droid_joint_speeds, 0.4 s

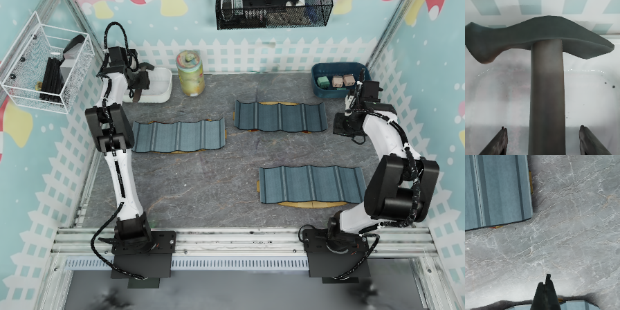R joints -9 85 63 -43 -1 -1, 347 -362 131, 42 -7 -91, -16 -99 0, 0. L joints 10 147 133 -37 7 10, 637 399 75, 62 -1 -78, -2 -100 -1, 59. Camera -169 4 902, 48 1 -88, -1 -100 -2

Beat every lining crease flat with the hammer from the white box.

[0.00, 0.00, 0.00, 0.00, 0.00, 0.00, 1.00, 0.01, 0.00, 0.00, 0.00, 0.01, 0.00, 1.00]
